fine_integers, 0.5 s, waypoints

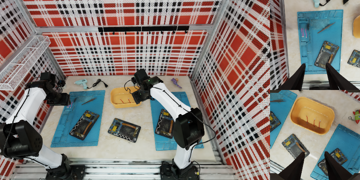R 371 -98 195, 35 22 -91, 51 -86 -1, 51. L 340 360 192, 30 1 -95, 0 -100 -1, 52. Camera -135 -86 873, 65 2 -76, 1 -100 -2
37125,-9761,19532,-28557,-7765,-6115,5083,33976,35969,19159,-30952,-55,-4807,5156

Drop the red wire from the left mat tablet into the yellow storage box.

36923,-10049,19834,-28637,-7760,-6188,5222,33975,35969,19159,-30944,-59,-4833,5272
